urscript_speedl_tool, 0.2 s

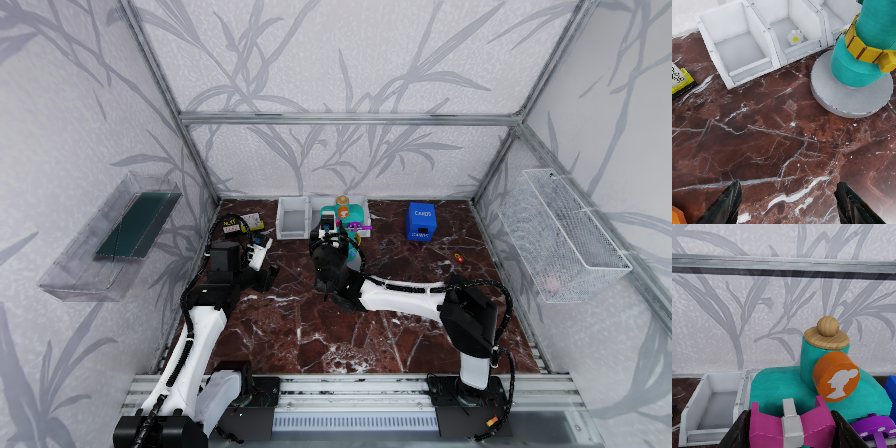R -10 593 482, 4 2 100, 100 -2 -4, 47. L -193 694 408, 32 65 69, 91 0 -42, 56. Camera 887, 1 77 63, 100 -1 0

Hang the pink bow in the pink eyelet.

speedl(in_tool([-0.020, 0.001, -0.004, 0.00, 0.00, 0.00]), a=5) # right
rq_move(152) # right
speedl(in_tool([0.000, 0.000, 0.000, 0.00, 0.00, 0.00]), a=5) # left
rq_move(97) # left
